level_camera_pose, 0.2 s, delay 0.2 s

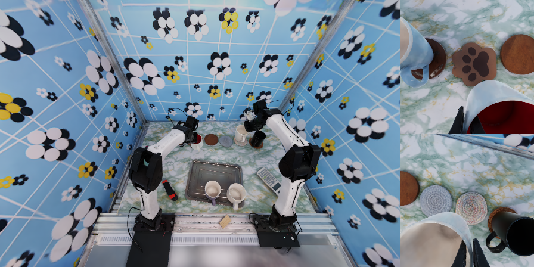R 313 614 546, -8 90 43, 97 -2 22, 7. L -69 665 497, 3 88 48, 100 -2 -4, 9. Camera 798, 0 77 64, 100 1 0
R578654386492590543597498522007 L483666374503588548600498496009

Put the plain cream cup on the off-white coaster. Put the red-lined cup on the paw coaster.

R590665398493592538598500518000 L480673393495590544599500511000
